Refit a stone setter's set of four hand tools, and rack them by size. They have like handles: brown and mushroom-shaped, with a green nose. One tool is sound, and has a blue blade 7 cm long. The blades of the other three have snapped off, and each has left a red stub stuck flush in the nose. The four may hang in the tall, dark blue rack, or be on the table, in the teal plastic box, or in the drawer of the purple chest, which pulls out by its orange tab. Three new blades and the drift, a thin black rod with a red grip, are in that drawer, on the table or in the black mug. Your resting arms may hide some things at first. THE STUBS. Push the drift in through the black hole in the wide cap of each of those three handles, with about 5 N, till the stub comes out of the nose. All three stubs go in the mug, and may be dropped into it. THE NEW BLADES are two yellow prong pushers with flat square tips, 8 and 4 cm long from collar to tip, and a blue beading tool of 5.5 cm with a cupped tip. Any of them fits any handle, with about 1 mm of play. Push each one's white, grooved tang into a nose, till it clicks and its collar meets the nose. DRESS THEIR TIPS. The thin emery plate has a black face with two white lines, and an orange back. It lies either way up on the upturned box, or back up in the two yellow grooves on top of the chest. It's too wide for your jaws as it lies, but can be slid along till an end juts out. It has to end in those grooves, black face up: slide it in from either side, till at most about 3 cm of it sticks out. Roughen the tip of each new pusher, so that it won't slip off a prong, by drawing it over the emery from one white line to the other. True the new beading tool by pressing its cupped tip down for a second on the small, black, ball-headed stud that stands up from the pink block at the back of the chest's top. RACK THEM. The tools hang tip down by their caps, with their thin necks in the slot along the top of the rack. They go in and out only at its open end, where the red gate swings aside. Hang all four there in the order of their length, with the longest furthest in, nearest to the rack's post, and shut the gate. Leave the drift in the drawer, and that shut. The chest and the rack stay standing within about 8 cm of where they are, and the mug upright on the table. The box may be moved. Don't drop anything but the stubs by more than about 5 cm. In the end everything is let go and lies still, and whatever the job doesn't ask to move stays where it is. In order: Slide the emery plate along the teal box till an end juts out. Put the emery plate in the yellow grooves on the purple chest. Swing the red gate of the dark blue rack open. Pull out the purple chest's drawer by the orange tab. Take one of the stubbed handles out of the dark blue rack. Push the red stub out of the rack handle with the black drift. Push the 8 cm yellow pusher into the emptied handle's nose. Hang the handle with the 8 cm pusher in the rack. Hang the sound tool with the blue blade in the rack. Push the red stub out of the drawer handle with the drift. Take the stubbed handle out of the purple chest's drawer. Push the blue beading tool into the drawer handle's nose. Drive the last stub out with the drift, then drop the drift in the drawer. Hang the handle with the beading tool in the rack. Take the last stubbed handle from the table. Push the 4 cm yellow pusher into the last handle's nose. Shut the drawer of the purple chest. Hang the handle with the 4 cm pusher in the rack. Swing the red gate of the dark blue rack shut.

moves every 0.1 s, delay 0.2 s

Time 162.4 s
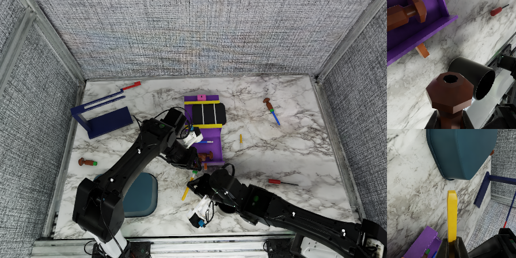C563 R494695291426560531445420525007 L501696305559576473571436470021

hold
R502500504501500500493
R504500508
R505499512502502499493 L499500496498500501490
R505499512502503499493 L497501493496501502490
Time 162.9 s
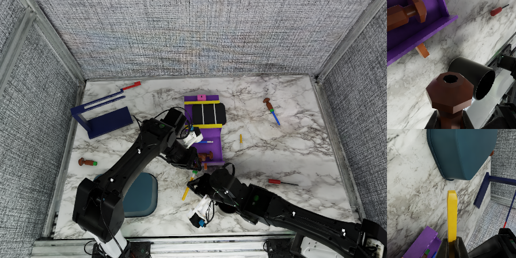C563 R494695292426560531445420525007 L501696305559576473571436470021

R506498512503504499493 L496502489495501503490
R507498515503505499493 L495502486493501503490
R508497518504507499493 L494503484492501504490
R510497521504508499493 L494503481491501504490
R510497522504509499493 L493503479490501505490
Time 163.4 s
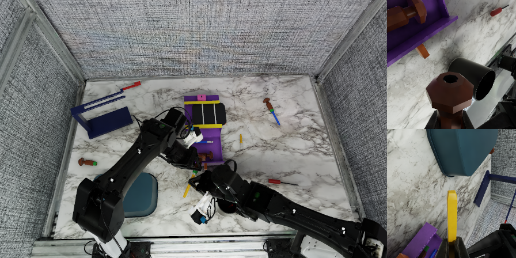C563 R495695293426560530445420524007 L501696305558577473571436470021

R510496522505509499493 L493504478489501505490
R507496518505508499493 L493503482491501504490
R506496515504507500493 L493502484492501504490
R504497512503505500493 L494501488493500503490
R503497509503504500493 L495501491495500502490
R503497508503503500493 L495501492495500502490
R501498505502502500493 L496500495496500502490
R500498503 L497500498498500501490
R499499501501500500493 L497499501499499500490
R498499499501499500493 L498499504500499500490
R498499499 L499499503
R499499499 L499499502
R499499499 L499499502
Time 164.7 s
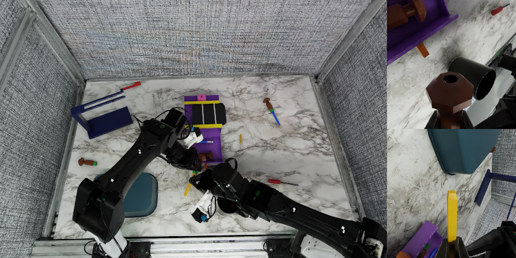C563 R495695294426560530445420524007 L501696305558577473571436470021

L499499502
hold
hold
hold
L500499502
L500499502
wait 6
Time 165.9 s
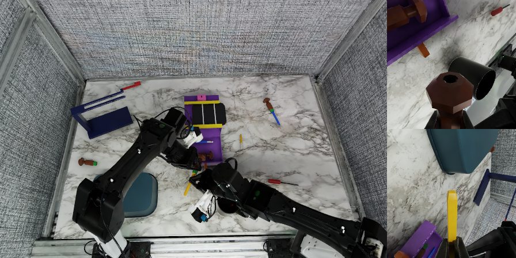C563 R495694295426560531445420523007 L500696305558577473571436470021

hold
R500501499499500500521
R500500499499500500521
R500500499499500500516
hold
hold
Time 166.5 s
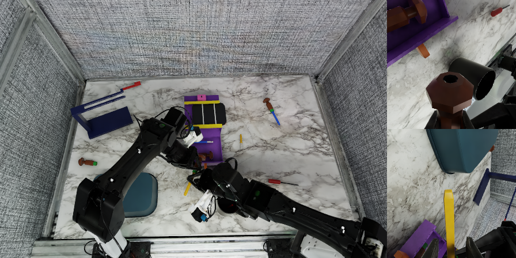C563 R495694295426560531445420523027 L501696305558577473571436470021

hold
R506496497
R510493496
R513489495
R512489494
R511493494
R511497495
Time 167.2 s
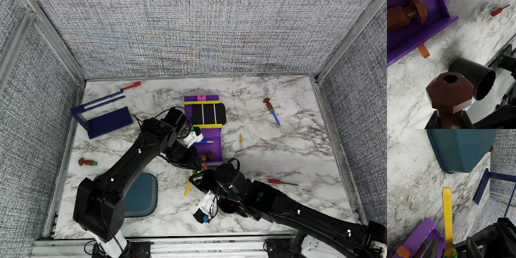C563 R497691293426559531445419523027 L501696305558577473571436470021

R512498496
R512497496
R511497496
R509500497
R506502497
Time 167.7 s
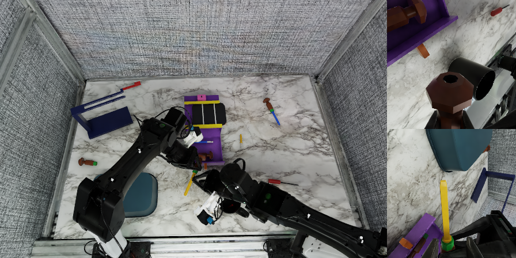C563 R500689292426559531446419524027 L501696305558577473571436470021

R505503498
R504503498
R504502498
R504502498
R504502499
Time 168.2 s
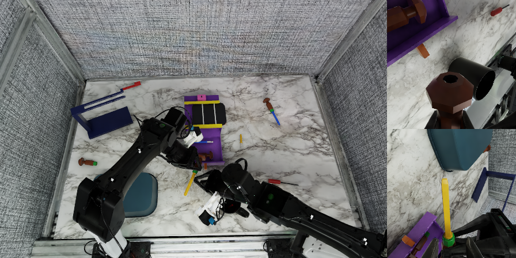C563 R501689292426560531445420524027 L501696305558577473571436470021

R503503499
R502505499
R502505498
R501504499
hold
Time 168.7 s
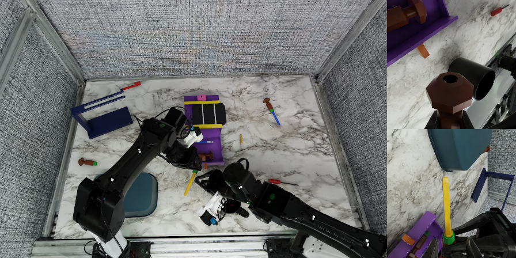C563 R502689292426560531445420524027 L501696305558577473571436470021

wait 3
L506496513506500497490
L512491526512501494490
L514490529514501493490
L517485538518500491490
L519482542521500489490
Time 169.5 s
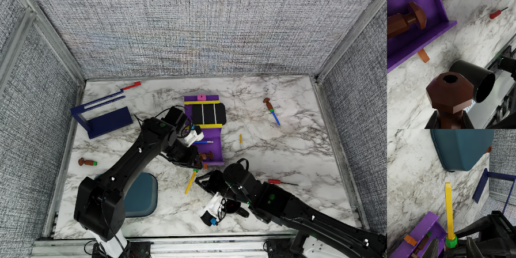C563 R502689292426560530445420524027 L502696309560577477569436467021

L517484538519500490490
L519482541521501490490
L521480544522501489490
L519481539520501490490
L519479541522500489490
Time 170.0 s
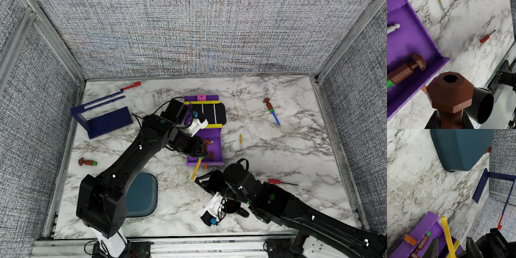C563 R502689292426560530445420524027 L508693321567573491563437454021

L520477544524500488490
L517479538521500490490
L518476541523501489490
L519473544525501488490
L521469549529501486490
